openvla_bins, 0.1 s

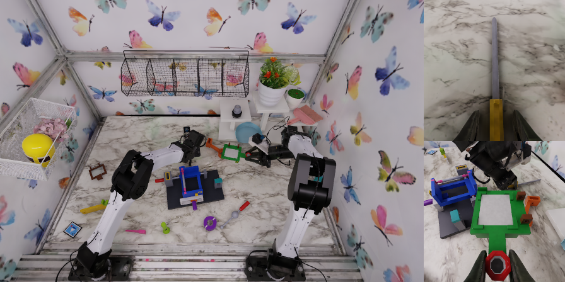R 157 63 896, -85 16 50, 22 -76 61, 24. L -113 42 1081, -9 -6 99, 99 -10 8, 40. Camera 881, 1 -63 -77

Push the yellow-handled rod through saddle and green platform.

128 128 128 128 128 128 0 128 128 128 128 128 128 91
